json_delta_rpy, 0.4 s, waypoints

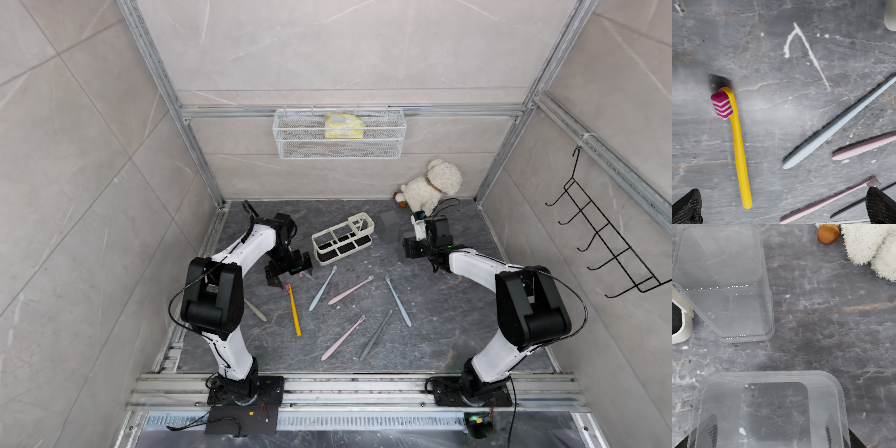R 438 -210 102, 70 16 -70, 21 -98 -2, 65. L 301 193 94, -8 -25 -97, 32 -92 21, 94. Camera -135 56 877, 65 1 -76, 0 -100 -1

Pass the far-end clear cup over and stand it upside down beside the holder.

{"right": {"position": {"x": -0.2, "y": 1.0, "z": -14.7}, "rotation": {"roll": -0.7, "pitch": 0.6, "yaw": 0.6}, "grip": 0.26}, "left": {"position": {"x": -21.8, "y": 14.1, "z": -16.6}, "rotation": {"roll": 6.6, "pitch": 7.3, "yaw": -1.9}, "grip": 1.00}}
